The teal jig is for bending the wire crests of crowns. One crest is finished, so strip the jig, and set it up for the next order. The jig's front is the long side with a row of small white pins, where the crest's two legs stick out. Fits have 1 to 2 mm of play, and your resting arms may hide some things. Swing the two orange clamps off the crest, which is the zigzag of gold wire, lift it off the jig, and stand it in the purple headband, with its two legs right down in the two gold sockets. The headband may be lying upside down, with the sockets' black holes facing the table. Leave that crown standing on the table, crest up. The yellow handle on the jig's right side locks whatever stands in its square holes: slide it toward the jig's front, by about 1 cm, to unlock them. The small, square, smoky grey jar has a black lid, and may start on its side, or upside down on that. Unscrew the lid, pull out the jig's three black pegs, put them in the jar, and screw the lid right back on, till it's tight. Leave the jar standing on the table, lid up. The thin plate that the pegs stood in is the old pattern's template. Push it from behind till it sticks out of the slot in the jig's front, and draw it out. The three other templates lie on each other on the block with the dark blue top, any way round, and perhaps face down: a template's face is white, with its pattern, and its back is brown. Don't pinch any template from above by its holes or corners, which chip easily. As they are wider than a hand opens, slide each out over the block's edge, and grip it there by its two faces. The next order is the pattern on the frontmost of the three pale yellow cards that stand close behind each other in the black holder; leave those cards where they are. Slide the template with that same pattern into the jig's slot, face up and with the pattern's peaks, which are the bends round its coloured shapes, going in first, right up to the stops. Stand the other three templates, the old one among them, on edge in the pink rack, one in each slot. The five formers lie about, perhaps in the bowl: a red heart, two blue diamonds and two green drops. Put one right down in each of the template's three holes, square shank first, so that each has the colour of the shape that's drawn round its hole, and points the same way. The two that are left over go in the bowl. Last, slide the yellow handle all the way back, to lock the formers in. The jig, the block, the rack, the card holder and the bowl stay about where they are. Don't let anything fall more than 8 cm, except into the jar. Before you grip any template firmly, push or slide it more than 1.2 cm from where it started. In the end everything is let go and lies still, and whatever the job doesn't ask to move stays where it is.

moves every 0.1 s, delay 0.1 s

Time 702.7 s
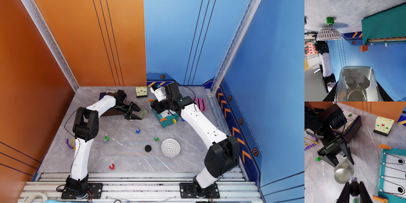C549 R501655384440565547572518567015 L488681385593525472531490594045

R487498489507495508490
R487502491505495506490
R489495498505496506490
R492491499506497505490
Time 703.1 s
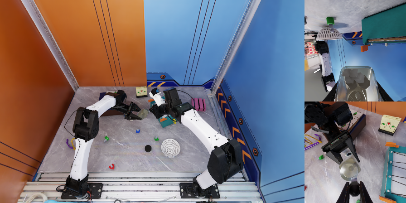C549 R499659381438564546570519569015 L488681385593525472531490594045

R493486502506498506490
R493486502507498506490
R492490503506498505490
R490495502506498505490
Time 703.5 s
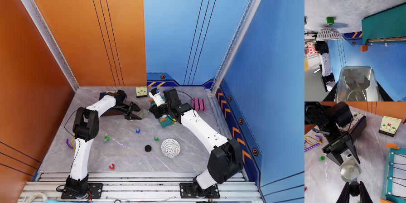C549 R499659381438562547570518569015 L488681385593525472531490594045

R489499502505498504490
R489502503504498504490
R491500504505498504490
R492502505504499503490
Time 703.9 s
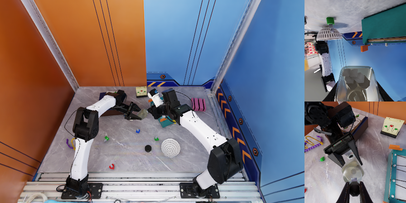C549 R497659381436561547569519570015 L488681385593525472531490594045

R492505504503499502490
R492506504503499502490
R493507504503499502490
R494507504503499502490
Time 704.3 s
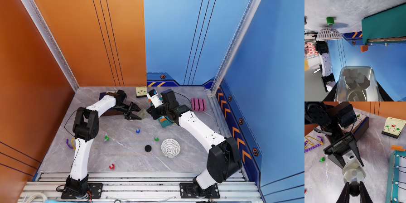C549 R496662381436561546569519570015 L488681385593525472531490594045

R495503504503499502490
R495500504503499502490
R496498504504499502490
R496498504504499502490
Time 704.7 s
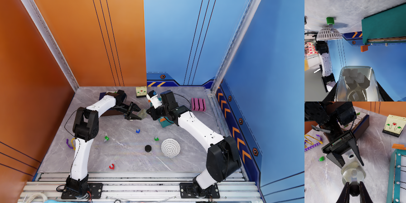C549 R495663381436561546569519570015 L488681385593525472531490594045

R496498504504499503490
R496498504504499503490
R496498503503499502490
R497498502
R498498501
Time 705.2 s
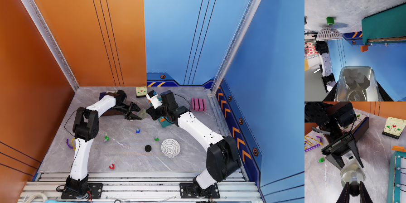C549 R495663382435559547568518571015 L488681385593525472531490594045

hold
hold
R499501498
R499501498
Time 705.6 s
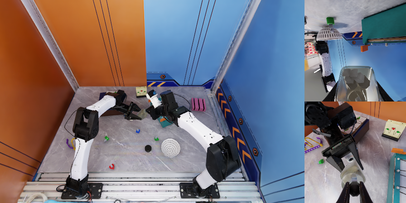C549 R494662382434559548568518571015 L488681385593525472531490594045

R500501498
hold
hold
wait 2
R500501500500500500516
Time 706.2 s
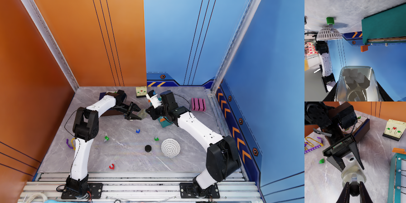C549 R494662382434559547568518571016 L488681385593525472531490594045

R500500500500500500516
R500500500500500500512
R500500500
hold
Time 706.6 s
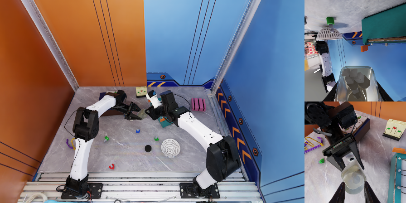C549 R494663382434559547568518571029 L488681385593525472531490594045

hold
R502505495497499498500
R504511490494498496500
R512506486493499493500
